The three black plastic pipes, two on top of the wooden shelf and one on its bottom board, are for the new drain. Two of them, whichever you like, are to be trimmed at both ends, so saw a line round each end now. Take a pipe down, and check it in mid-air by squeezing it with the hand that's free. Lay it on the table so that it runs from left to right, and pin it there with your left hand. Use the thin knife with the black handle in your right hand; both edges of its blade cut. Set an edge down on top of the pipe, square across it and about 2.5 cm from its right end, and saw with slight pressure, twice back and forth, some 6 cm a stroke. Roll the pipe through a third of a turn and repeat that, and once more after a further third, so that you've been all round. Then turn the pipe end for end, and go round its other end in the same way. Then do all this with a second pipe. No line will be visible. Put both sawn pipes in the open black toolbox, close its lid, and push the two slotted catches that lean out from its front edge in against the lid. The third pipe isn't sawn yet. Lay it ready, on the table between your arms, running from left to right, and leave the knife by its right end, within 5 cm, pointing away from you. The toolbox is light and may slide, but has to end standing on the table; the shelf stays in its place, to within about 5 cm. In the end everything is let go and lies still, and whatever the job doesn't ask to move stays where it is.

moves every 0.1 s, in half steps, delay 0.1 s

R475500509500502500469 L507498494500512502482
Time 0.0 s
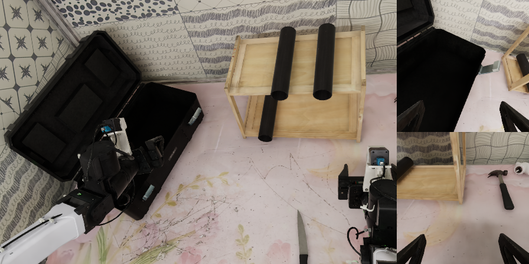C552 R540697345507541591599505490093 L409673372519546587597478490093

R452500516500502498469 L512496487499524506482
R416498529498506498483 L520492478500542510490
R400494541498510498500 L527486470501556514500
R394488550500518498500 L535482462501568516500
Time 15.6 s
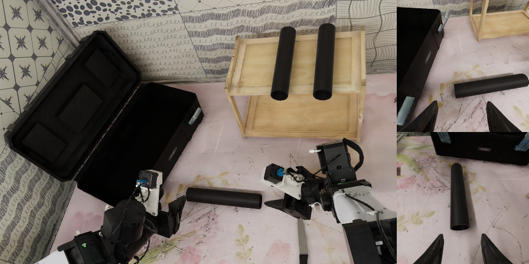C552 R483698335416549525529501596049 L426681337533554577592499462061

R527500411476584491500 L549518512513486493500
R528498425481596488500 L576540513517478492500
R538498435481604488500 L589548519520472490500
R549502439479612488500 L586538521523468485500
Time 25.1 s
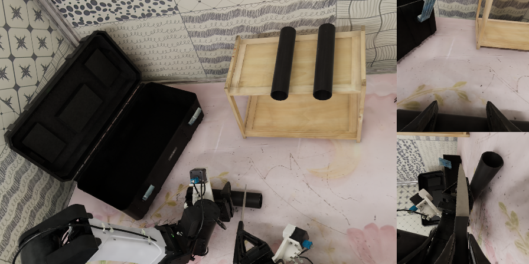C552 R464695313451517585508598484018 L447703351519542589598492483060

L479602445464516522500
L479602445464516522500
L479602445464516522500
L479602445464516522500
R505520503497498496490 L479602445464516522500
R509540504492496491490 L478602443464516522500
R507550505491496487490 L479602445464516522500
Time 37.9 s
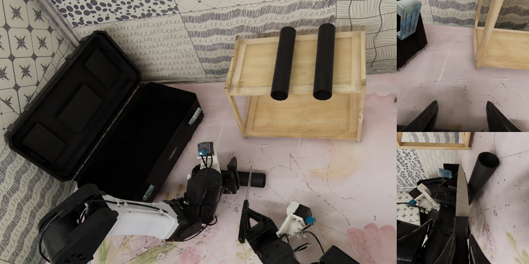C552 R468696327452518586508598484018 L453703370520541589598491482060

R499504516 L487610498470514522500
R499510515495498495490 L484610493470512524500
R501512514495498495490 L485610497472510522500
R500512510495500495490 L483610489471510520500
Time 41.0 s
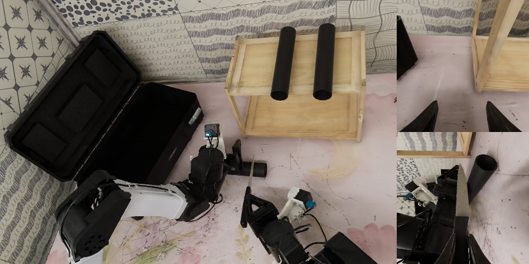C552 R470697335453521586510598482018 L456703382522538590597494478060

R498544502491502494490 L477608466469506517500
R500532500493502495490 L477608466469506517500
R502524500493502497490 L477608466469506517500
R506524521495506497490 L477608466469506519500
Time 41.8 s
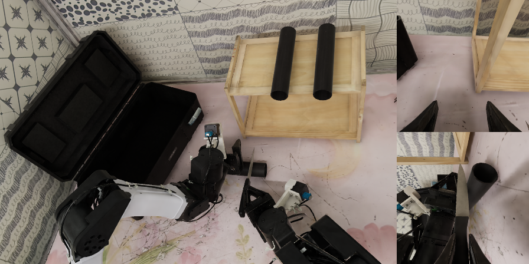C552 R469701344456521587510598481018 L456703382522538590597494478060

R516530550496512499490 L477608466469506519500
R504520499494502499490 L477608466469506519500
R496514462493496497490 L477610466469506517500
R493510426491492496490 L477608466469506517500
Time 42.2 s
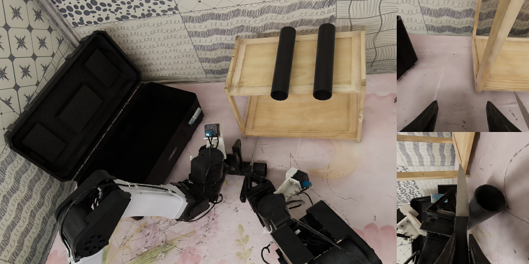C552 R471703352460520589509598482018 L456703382522538590597494478060

R492506402489488496490 L477608466469506517500
R491510408489488496490 L477608466469506519500
R495514427489490496490 L477610466469506519500
R502520481491500498490 L477610466469506517500
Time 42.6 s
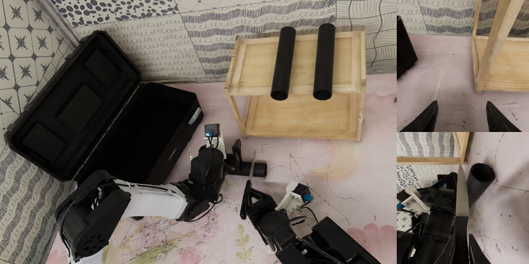C552 R470701340455522587511598481018 L456703382522538590597494478060

R504522522494506499490 L477608466469506517500
R510526557496510499490 L477608466469506517500
R514530579496514501490 L477610466469506519500
R518530570496514501490 L477608466469506517500
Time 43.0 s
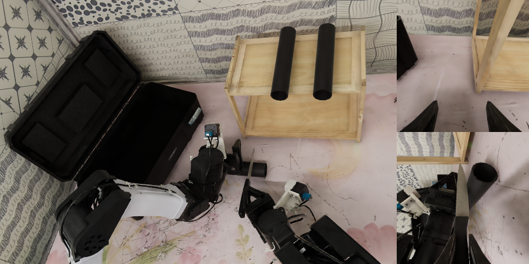C552 R469701344457521588510598481018 L456703382522538590597494478060

R514530550496510501490 L477608466469506517500
R502522500494502499490 L477608466469506517500
R494512460494496499490 L477608466469506517500
R491510424491490498490 L476610464469506517500
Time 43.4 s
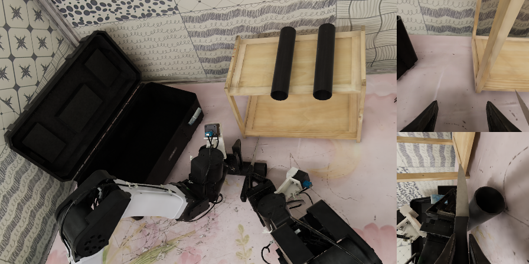C552 R471703352461520590509598482018 L456703382522538590597494478060

R490506400489486496490 L477608466469506517500
R490510408489486496490 L477608466469506517500
R493514426489490496490 L477608466469506517500
R499490453496494501490 L477610466469506517500
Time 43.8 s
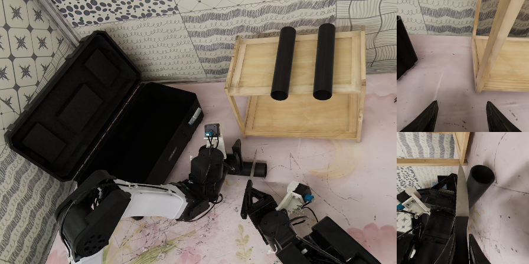C552 R470701340456522587511598481018 L456703382522538590597494478060

R502466469503496505490 L477608466469506517500
R523460471503498505490 L480594469473506516500
R541464471 L481580475478506515500
R574478463 L487556484486506513500
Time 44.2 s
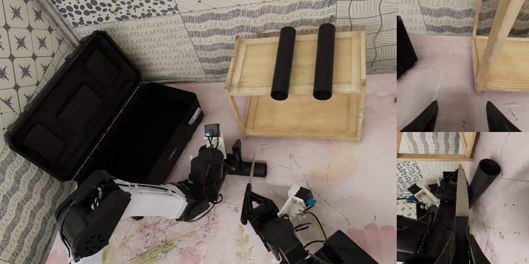C552 R471695336454519587509598484018 L456703382522538590597494478060

R598488462 L490532492494506511500
R609498455493496497490 L491506498498504511500
R605504452495492497490 L494480501502504508500
R581512455493488497490 L496456499500506508500
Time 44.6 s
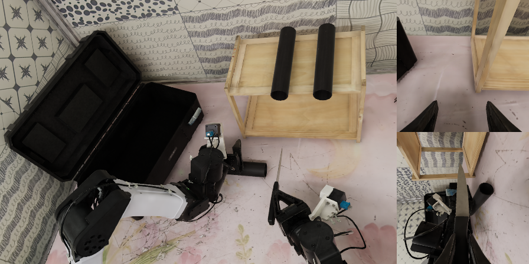C552 R489690332458517589507599485018 L456703382523539589597496477060

R561520457493486497490 L496430499500508508500
R521518465494484499490 L500418490492522520508
R496518472494484499490 L504420479486536531508
R483514479496486501490 L505450462472556553505
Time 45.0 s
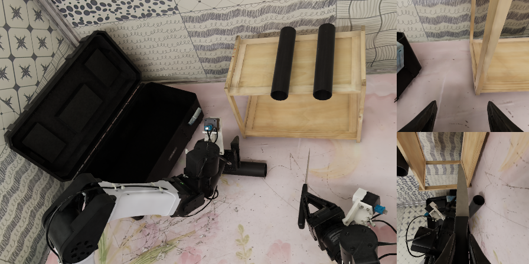C552 R502691329458518589507598484018 L456695382524541588596502473065

R486510482496490501490 L503482444463572569500
R491510486496494501490 L503506432453582581500
R493510487 L500516420450588586500
R498508490 L497520413447590588500
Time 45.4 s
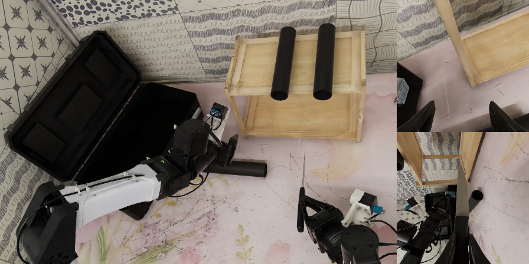C552 R500691327454519587508598483018 L458686379533560573580522445067

R499504494 L491522408447592588500
L488548411447590588500
L484582411445590591500
L484612413445586589500
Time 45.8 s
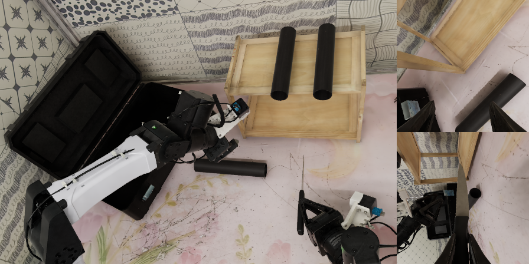C552 R500692326453520586508598482018 L462680374531581549541535416067

L488616419447584582500
L490608429454574566500
L488598439462562553500
L483586457470542535500
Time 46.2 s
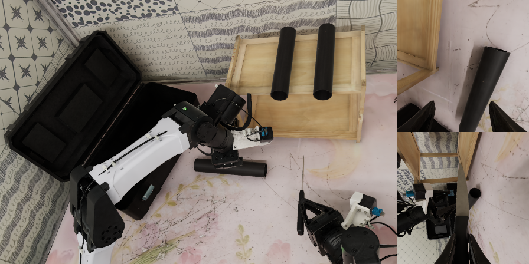C552 R500692326453520586508598482018 L465695369511596525496525403067

L486578470478526523500
L489566478484514513500
L492558483487508507500
L493552485489506504500
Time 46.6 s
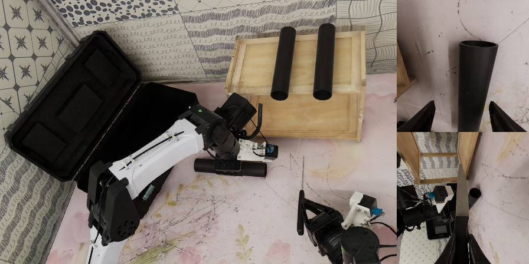C552 R500692326453520586508598482018 L464704367503598517482518403067

L493550485489504504500
L494544483489502504500
L494538481489502504500
L492534479487502505500
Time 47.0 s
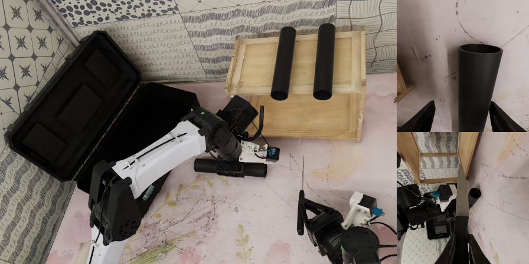C552 R500692326453520586508598482018 L465707368504598518480518404067

L490532480487502505500
L489532478487502505500
L491532477487502505500
L492528479489502504500
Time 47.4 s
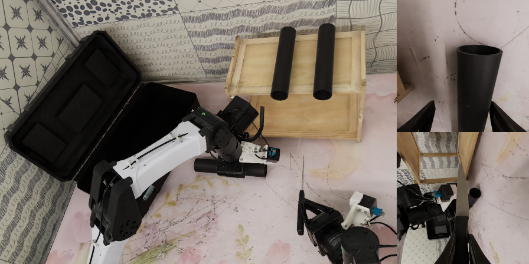C552 R500692326453520586508598482018 L465708367504598517480517404067

L493520485491500504500
L494508489495500503500
L497500495
L497498496
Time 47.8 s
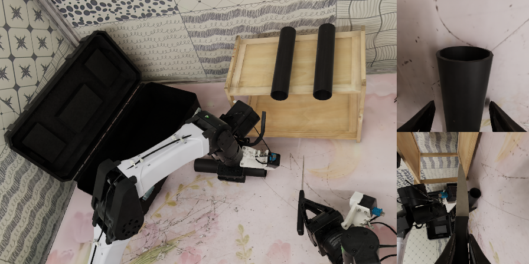C552 R500692326453520586508598482018 L464711365502599513479513403067

hold
hold
hold
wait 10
L500498502500500500460
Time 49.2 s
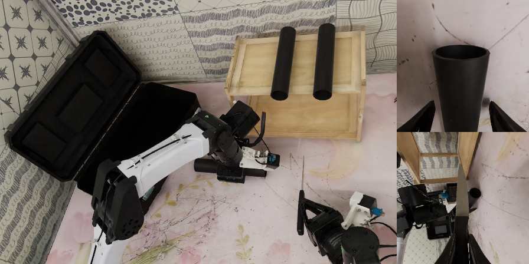C552 R500692326453520586508598482018 L463711365501599512479512403067

L500498502500500500460
L500498502500500500460
L502496502502500500463
L502496502502500498463
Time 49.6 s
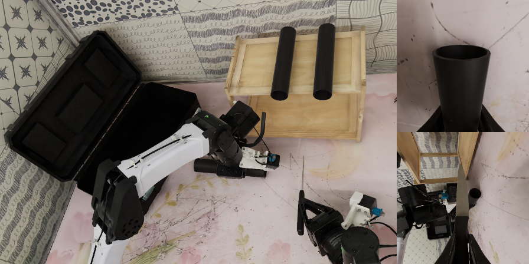C552 R500692326453520586508598482018 L463711365501599512479512403038

L502496502502500498463
L500484502502496498490
L502470500502494498490
L500454490499474496490
L498440482498454492490
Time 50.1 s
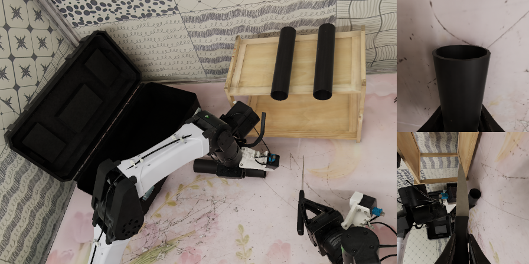C552 R500692326453520586508598482018 L463711364500599511481511403038

L494438471498422488490
L492438459497400484490
L488440453496382482490
L485450454496374482490
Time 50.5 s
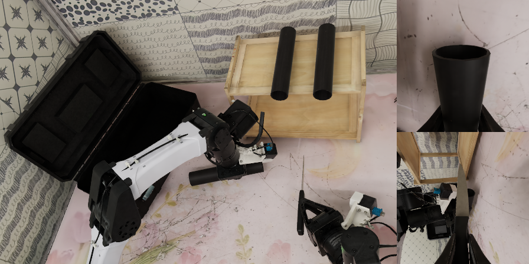C552 R500692326453520586508598482018 L461707361499600509515509402038

L482464461494368483490
L479474466494366483490
L478478472495364485490
L479476476497364484490
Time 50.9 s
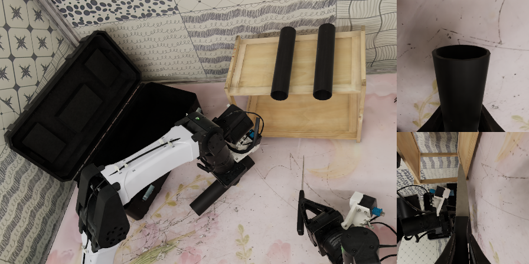C552 R500692326453520586508598482018 L456704355499600506570505428038

L478474484499362484490
L475474487499362486490
L476474491499362486490
L473476495500362488490
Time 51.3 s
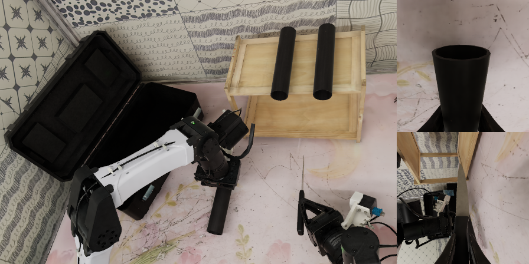C552 R500692326453520586508598482018 L452704351499600503599501484038

L470482494498362490490
L474486491498362492490
L476496484498362492490
L480502482501362494490
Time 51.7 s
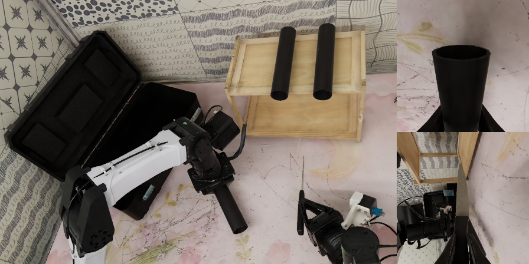C552 R500692326453520586508598482018 L448705348500600501584500554038

L482506483501374496490
L487506488501386496490
L493508493503414495490
L493510497503438495490
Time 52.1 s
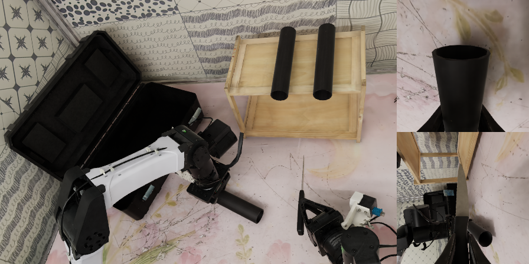C552 R500692326453520586508598482018 L445710344498600499544502590038

L496506503505462495490
L499502504505478495490
L497498507505486497490
L495496507504492499490
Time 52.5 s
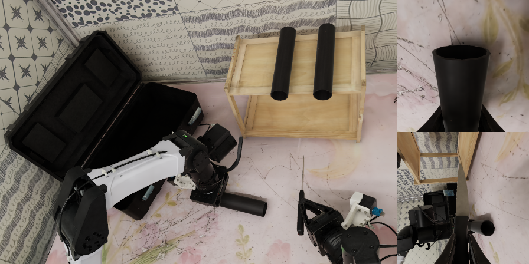C552 R500692326453520586508598482018 L446712344501600499532501595038

L493496506504494499490
L493496506504496499490
L493496504504496499529
L493494504504496499529
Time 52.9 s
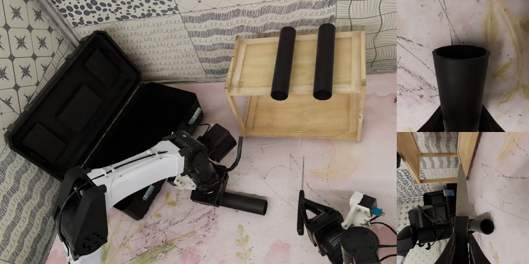C552 R500692326453520586508598482018 L446712344501600500531500595038

L493488504502496500526
L495478503
L496446503502500502500
L498418500
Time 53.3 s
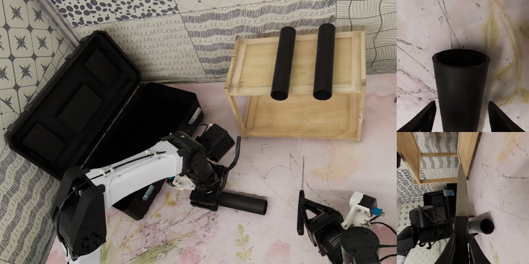C552 R500692326453520586508598482018 L445712344501600500529500596065

L497394496510514510495
L492384489518528517495
R491500496 L483406479530552535500
R484498491 L481428469540570547500
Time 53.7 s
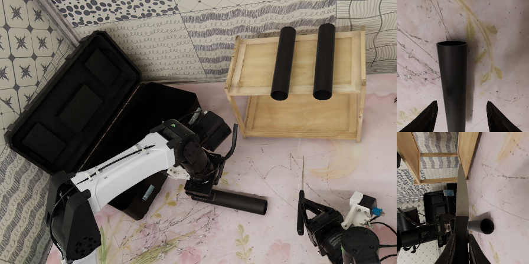C552 R500692326453520586508598482018 L446698346500600507534493594061

R457494478502502502490 L478448472548584558500
R438492468 L474456481553590561500
R420490459501508504490 L472456493559592561500
R422484459501514506490 L480452504563592561500
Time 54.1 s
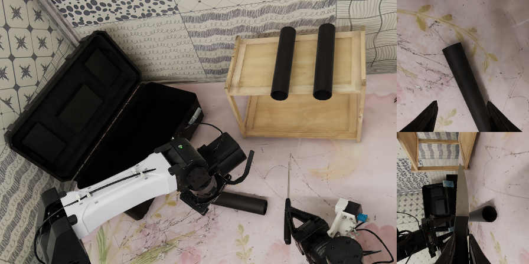C552 R490691321449519584509598484018 L445691339485594531570488571061

R427492464499520506490 L492454512570594551500
R437502470497524505490 L506458517574594542500
R450516486497526505490 L519472525577596529500
R456514503501526506490 L539476531582596514500
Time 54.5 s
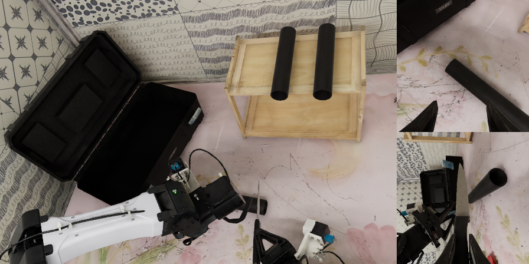C552 R473692311446520582511598484018 L440690336487577562596494527061

R464506515506524509490 L556486536578588503500
R469496517509520513490 L570486535574580493500
R483482518509516514490 L571486530561562490500
R493478516507514515490 L560486526549546488500
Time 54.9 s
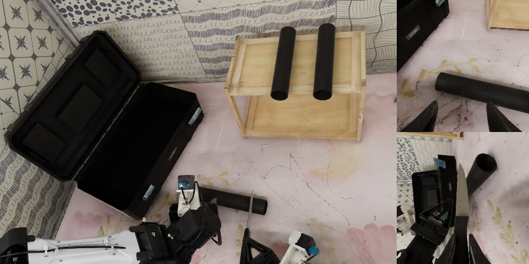C552 R467697310452522585513598482018 L440696338512559580599500485061

R499476515507510513490 L555472521536532485500
R498484511504508509490 L549464521523518485500
R496490509504506507490 L537466513516510487500
R495494507501504506490 L526480507511506492500
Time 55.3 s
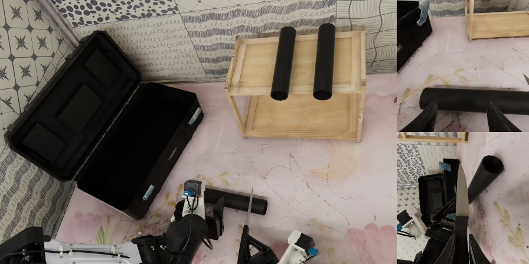C552 R467695311454518587508598484018 L445696340526546585596500471061

R495496505 L519490504505506495500
R496496503 L515494503504504497500
L513498502
L508498500
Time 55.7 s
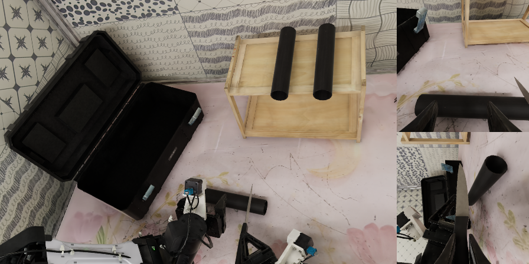C552 R466694312455516588505599485018 L447694340529543586595498469061

L506498501
L506496501
L504496499
L504498499
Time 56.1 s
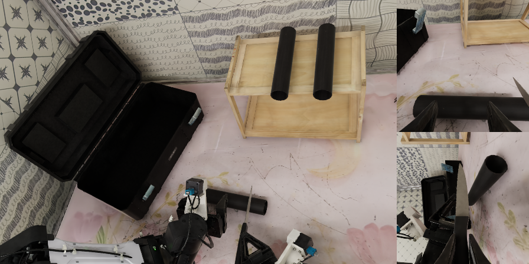C552 R466695312455516588505599485018 L447694340529542586595499468061

L502496502
L502496502
hold
hold
hold
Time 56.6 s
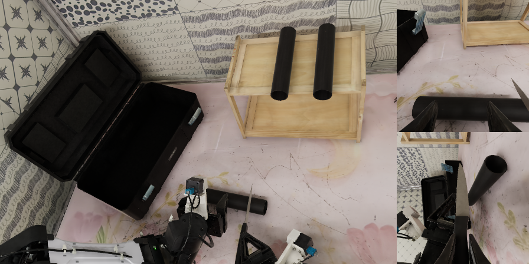C552 R466695312455516588505599485018 L448694341529542586595498468061

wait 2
L506508517500502502500
R500504498 L515514534
R499506496500502498490 L523530544500504500500
R499506494 L526536550502506498500
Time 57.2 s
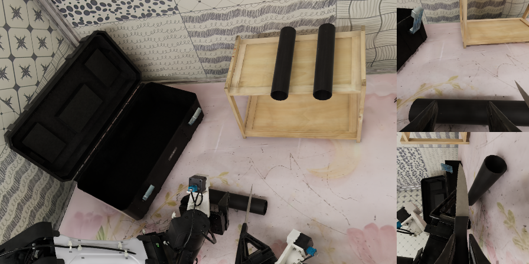C552 R466695312455517588506599484018 L449696343529543585595499468061

R499504496500504498490 L522542530501506496500
R502502500500506498490 L517542515501506496500
R504502501498508500490 L511538496495506495500
R506506501498506498490 L501548484488504500500
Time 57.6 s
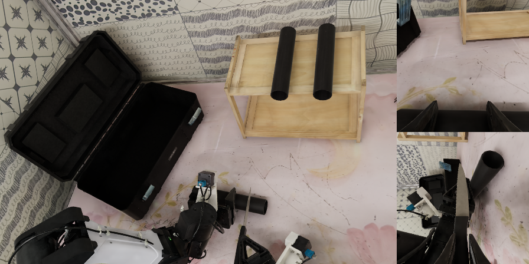C552 R465696311455517588507599484018 L451703348529544585595499468061

R506524501494506493490 L490564469479504508500
R506540501492504489490 L483582458472504512500
R504548501491504486490 L478592453466504515500
R504546501491504487490 L475604448463506520500
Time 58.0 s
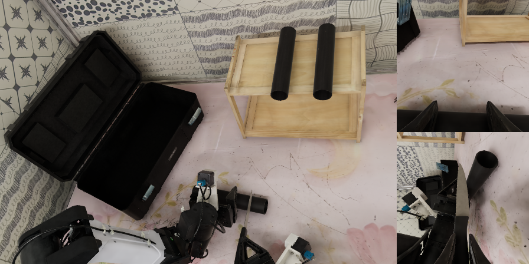C552 R465700310457522588511598481018 L452703349529542586595494470061

R503526504494504493490 L477602448464508522500
R506522501494502493490 L475602446466510521500
R509522523495508495490 L475602446466512523500
R510522547495514495490 L475602446466514525500
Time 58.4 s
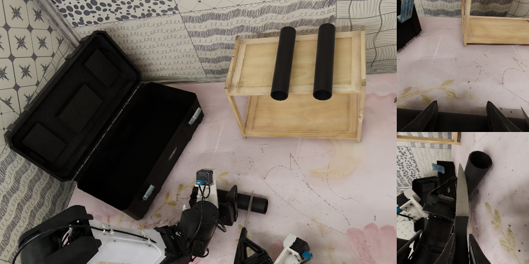C552 R464701311458521588511598482018 L452703349528543586596492472061

R514524571495520497490 L475602446466514525500
R525528583495524497490 L475602446466514525500
R522526559495518495490 L474602444466514525500
R521526541495514495490 L474602444466514525500
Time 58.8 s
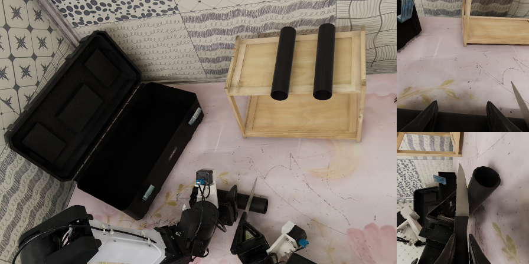C552 R465702323468520593508598481018 L452703349528543586596492472061

R520524529493510495490 L474602444466514525500
R510520498493502495490 L475602446468514525500
R503514467493492493490 L475602446466514525500
R496512431493484493490 L475602446466514525500
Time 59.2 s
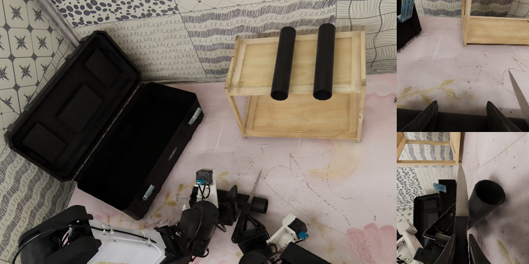C552 R466702327472520594507598481018 L452703349528543586596492472061

R495510407492476491490 L475602446468514525500
R499512425492480491490 L475602446468514525500
R506516442492486491490 L475602446466514525500
R509518453492488491490 L475602446466514525500
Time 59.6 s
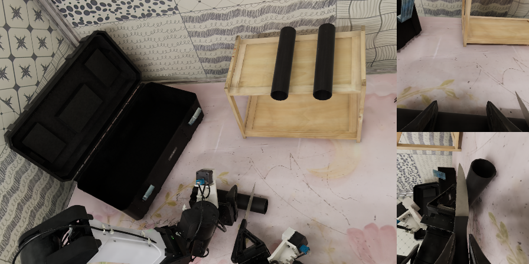C552 R464701315462521590510598482018 L452703349528543586596492472061

R510518490493498493490 L475602446466514525500
R511520526493508495490 L475602446468514525500
R517522562495518497490 L475602446468514525500
R521526582495522497490 L475602446466514525500
